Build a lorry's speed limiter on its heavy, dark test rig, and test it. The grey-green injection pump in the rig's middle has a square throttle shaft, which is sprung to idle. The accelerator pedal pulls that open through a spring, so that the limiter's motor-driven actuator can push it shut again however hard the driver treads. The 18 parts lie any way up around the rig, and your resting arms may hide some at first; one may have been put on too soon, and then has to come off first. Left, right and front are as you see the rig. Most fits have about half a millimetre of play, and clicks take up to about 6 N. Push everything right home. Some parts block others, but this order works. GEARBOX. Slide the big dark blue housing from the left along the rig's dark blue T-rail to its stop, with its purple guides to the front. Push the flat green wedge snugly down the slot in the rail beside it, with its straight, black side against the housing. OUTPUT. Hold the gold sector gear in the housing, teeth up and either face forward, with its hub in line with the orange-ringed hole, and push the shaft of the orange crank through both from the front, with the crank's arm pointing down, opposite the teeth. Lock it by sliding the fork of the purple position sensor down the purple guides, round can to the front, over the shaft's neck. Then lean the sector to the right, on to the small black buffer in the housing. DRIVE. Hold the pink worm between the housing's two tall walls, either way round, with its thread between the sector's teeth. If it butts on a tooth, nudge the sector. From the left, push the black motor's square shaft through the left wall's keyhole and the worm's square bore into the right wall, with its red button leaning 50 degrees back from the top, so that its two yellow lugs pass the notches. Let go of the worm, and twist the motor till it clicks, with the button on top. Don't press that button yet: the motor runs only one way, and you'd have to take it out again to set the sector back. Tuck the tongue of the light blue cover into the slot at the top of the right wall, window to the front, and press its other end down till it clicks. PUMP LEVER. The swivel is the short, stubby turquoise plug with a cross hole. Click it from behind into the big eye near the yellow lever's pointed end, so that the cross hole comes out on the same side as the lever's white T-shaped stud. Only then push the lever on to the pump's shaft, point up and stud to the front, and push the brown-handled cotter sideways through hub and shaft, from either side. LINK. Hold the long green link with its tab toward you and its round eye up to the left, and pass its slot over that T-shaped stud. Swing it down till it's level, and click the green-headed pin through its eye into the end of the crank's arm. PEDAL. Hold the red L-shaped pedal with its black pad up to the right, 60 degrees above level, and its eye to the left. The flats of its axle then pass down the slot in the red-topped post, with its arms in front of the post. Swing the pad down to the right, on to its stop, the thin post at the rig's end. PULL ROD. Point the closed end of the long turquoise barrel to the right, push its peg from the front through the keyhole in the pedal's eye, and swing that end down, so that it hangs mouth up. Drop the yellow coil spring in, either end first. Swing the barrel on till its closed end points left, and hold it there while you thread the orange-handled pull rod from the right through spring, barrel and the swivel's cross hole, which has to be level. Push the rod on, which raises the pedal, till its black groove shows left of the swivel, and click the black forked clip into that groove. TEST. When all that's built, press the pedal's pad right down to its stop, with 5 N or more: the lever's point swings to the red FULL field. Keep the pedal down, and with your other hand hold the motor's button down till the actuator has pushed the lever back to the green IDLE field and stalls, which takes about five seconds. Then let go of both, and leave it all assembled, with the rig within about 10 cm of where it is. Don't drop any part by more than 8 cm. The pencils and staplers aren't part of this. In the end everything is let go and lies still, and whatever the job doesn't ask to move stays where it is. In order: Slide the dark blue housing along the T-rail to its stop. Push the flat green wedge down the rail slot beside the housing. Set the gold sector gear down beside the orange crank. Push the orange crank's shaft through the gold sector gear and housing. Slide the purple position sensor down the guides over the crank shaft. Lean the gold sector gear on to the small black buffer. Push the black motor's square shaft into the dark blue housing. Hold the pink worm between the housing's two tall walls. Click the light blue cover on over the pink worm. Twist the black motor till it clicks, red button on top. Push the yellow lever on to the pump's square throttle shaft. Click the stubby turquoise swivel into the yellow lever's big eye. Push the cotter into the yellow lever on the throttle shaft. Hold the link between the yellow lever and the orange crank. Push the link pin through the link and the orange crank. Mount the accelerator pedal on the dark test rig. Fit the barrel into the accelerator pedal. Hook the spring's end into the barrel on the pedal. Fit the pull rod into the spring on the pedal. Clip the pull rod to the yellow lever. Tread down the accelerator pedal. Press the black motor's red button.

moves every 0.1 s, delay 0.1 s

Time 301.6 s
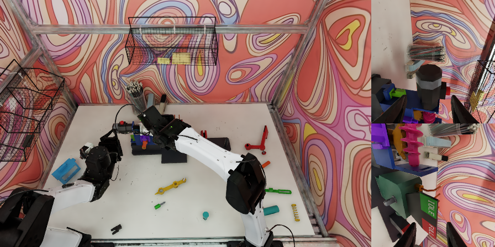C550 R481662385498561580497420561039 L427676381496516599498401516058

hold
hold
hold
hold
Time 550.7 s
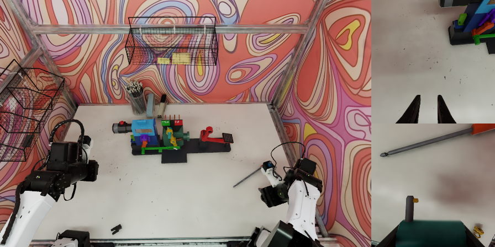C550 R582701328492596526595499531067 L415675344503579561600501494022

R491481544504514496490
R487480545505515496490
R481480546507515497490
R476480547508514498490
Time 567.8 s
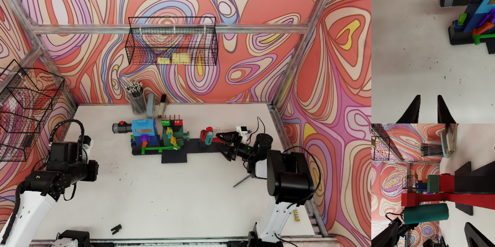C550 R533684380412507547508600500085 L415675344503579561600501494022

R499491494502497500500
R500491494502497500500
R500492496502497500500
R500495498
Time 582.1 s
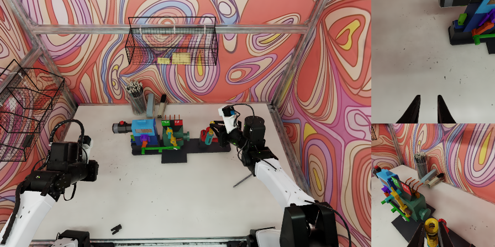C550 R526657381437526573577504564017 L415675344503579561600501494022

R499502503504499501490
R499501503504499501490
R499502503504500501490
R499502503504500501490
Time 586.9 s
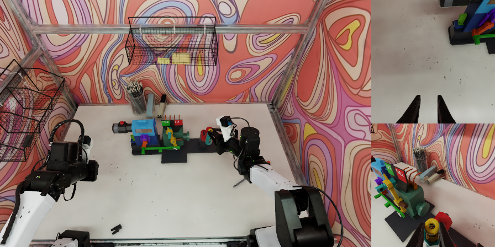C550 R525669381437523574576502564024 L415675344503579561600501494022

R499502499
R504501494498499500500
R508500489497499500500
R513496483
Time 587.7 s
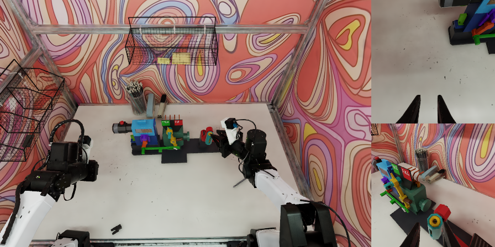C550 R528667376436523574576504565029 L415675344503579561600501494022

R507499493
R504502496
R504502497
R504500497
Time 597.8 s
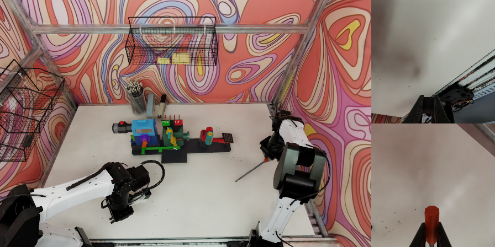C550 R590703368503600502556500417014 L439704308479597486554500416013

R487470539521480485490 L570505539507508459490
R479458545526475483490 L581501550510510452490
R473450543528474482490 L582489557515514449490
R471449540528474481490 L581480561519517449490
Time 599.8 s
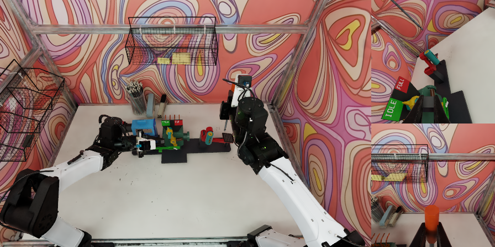C550 R537613379497506600600502502014 L479666366595522524504566425013

R468513515508500501490 L502484498509505496490
R472523516504499500490 L502485499508504496490
R483524511503499500490 L501487499507503496490
R491519506504499500490 L501490500505502497490
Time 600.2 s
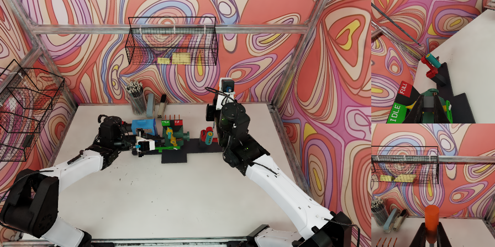C550 R527618382496503600600501504014 L480664366596519522503569428013

R495515503504500500490 L500495500503501498490
R495514502503499500490
R496508502503499500490
R495503501503499501490 L500503500
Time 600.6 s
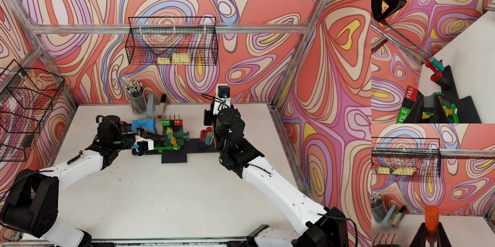C550 R526625383496504600600500504014 L480661366596516521503573432013

R496500501504499501490 L500503500
R496499501504499501490 L500504500
R496500501503499501490 L500503500
R496500501503499501490 L500503500
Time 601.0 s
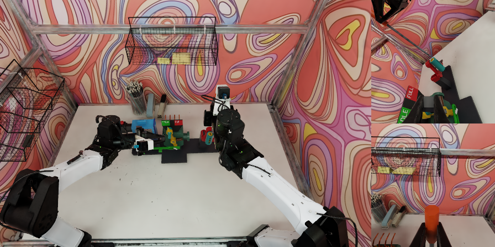C550 R526625383496503600600500504014 L480661366597515521503573432013

R496500501 L500503500
R496499501 L500503500
R497499501 L500503500
R498500501 L499503500
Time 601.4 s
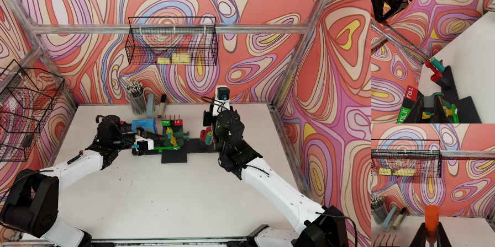C550 R526625383496501600600501504014 L480661366597516521503572431013

R499502501 L499503500
R499502500 L499503500
R499502500 L500503500
L499502500
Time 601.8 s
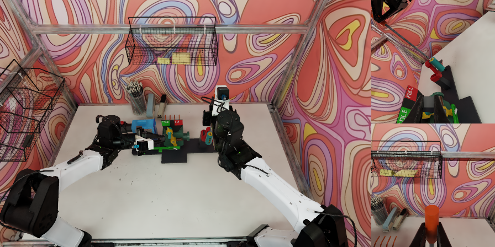C550 R525625383495500600600501505014 L480661366597516521503572431013

hold
hold
hold
hold
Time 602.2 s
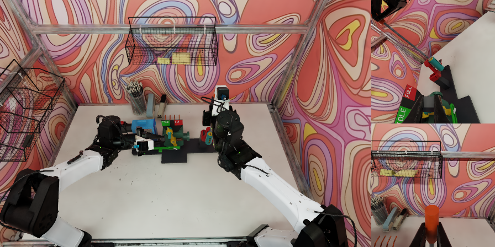C550 R525625383495500600600501505014 L480662366596516521503572430013

hold
R501500499501500500490
R502500498502500501490
R503500497502500502490
R504497495504500503490
R505493494505500504490
R505492492506500504490
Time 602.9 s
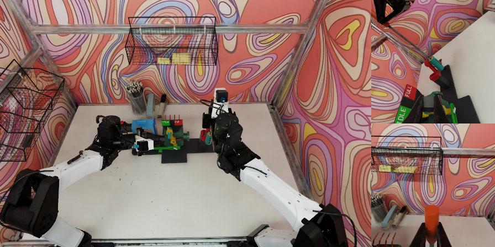C550 R525628383495501600600500505014 L480662366596516521503572430013

R506489492506500504490
R506488492505500504490
R505489494504500504490
R504491495504500503490
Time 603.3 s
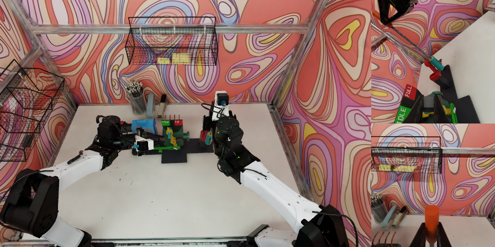C550 R526629382495500600600501505014 L480662366596516521503572430013

R504493495504500503490
R504493495503500503490
R503492496503500503490
R503492496503500502490
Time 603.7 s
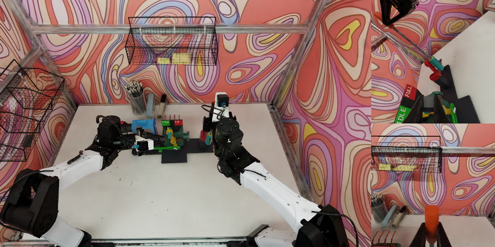C550 R526630382495499600600501505014 L480662366596516521503572430013

R503492496503500502490
R503492496503500502490
R504491496503500503490
R503491496503500503490
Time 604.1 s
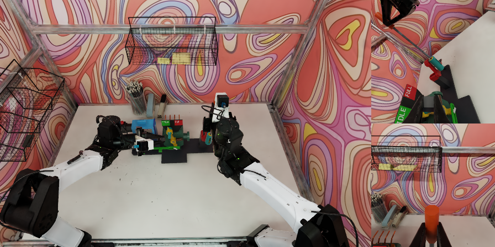C550 R526631382495499600600501505014 L480662366596516521503572430013

R503490496503500503490
R504490496503500502490
R503491496503500502490
R503493497
R502496499
hold
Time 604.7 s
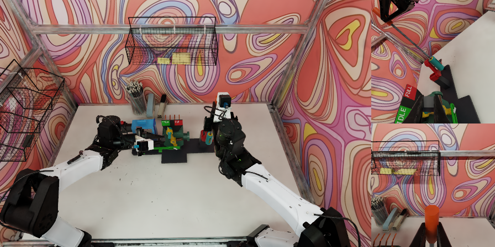C550 R527628381495496600600503505014 L480662366596516521503572430013

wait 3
R500500500501500501490
R500501499
R500502498502500501490
R500503498
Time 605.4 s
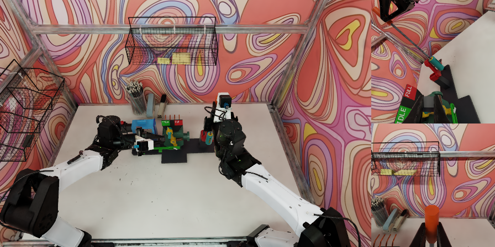C550 R527628380495496600600503505014 L480662366596516521503572430013

R500502497503499501490
R500501497503499501490
R500501497503499501490
R499501498
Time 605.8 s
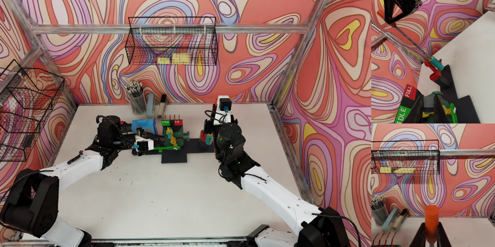C550 R527631380495495600600504505014 L480662366596516521503572430013

R499503499
R499503499
R499504500
R498505500
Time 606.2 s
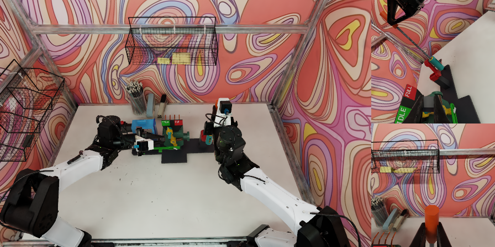C550 R527632380495493600600504505014 L480662366596516521503572430013

R498506501
R498508501
R497509502
R497509502
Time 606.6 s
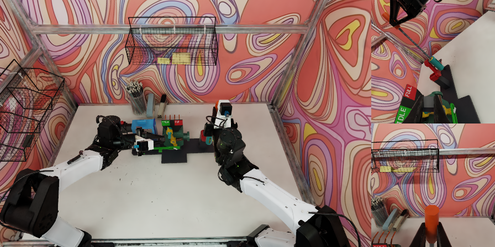C550 R527634379495493600600505505014 L480662366596516521503572430013

R497510503
R497512503
R496513503
R496513503
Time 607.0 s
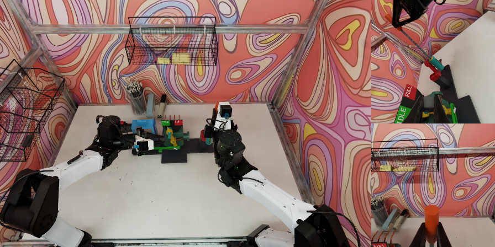C550 R527635379495492600600505505014 L480662366596516521503572430013

R496513504
R497512504
R497513504
R497513503
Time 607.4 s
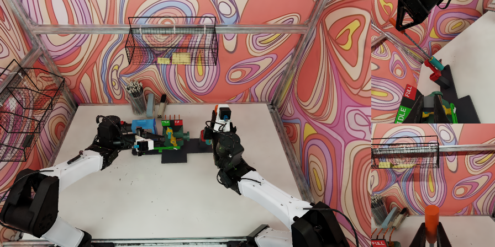C550 R527638379495492600600505505014 L480662366596516521503572430013

R497512503
R497512503
R497512504
R496512504
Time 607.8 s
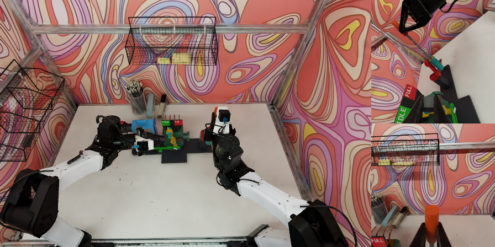C550 R527641379495492600600505505014 L480662366596516521503572430013

R497513504
R497513503
R497513503
R497514504
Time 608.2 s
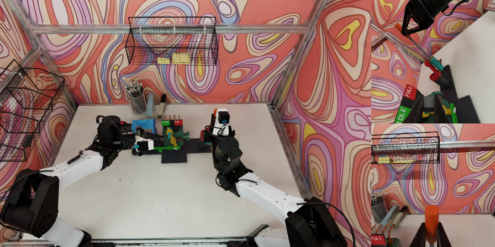C550 R527643379495491599600505505014 L480662366596516521503572430013

R500500500500500500490
hold
hold
hold
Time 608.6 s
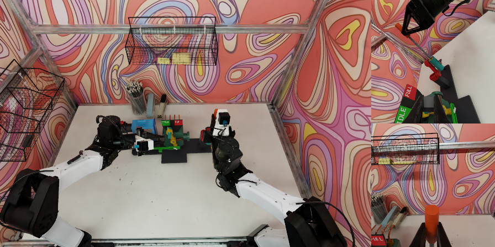C550 R527643379495490599600506505014 L480662366596516521503572430013

hold
R500500500
hold
hold
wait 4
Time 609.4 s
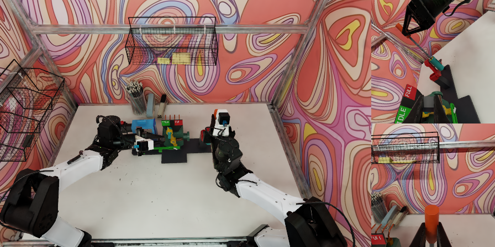C550 R527643379495491599600505505014 L480662366596516521503572430013

hold
hold
hold
R499499500
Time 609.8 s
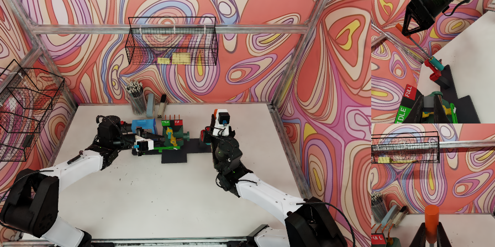C550 R527643379495491600600505505014 L480662366596516521503572430013

R498499500
R497500501501499499490
R498501502
R498502503
R496503503
R495504503
R495505503
R496508504
R496511504
R496511504
R500500500500500500490
hold
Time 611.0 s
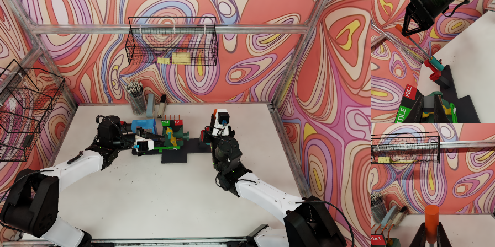C550 R527643380495491599600505505014 L480662366596516521503572430013

hold
hold
R499499500
hold
hold
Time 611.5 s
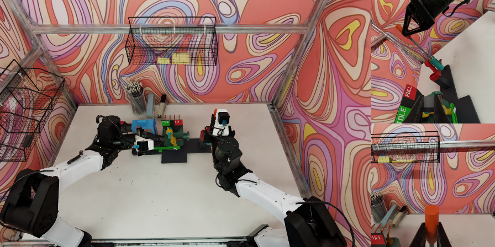C550 R527643380495491600600505505014 L480662366596516521503572430013

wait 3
R500505501502501500490
R500510501503501499490
R498516502500501497490
R495525503496500493490
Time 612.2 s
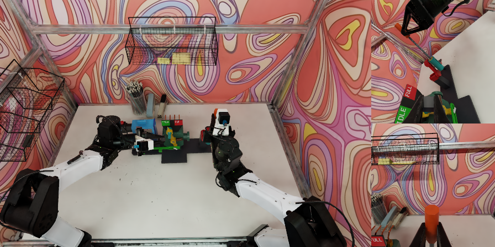C550 R527643380495490599600506505014 L480662366596516521503572430013

R495527505493500493490
R495528507491499494490
R497524507492500496490
R500519507494500499490
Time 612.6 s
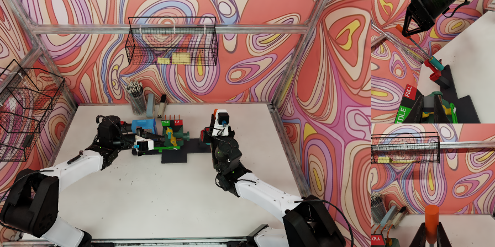C550 R527644380495491599600504505014 L480662366596516521503572430013

R501514504497500500490
R502511502499500501490
R500513500500500498490
R498514498501500497490
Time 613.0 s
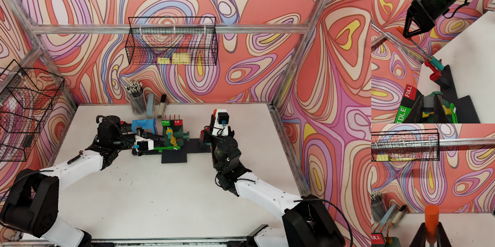C550 R527645380495492600600505505014 L480662366596516521503572430013

R496517499499500495490
R494520501497500493490
R496517503496500494490
R496514505495500495490
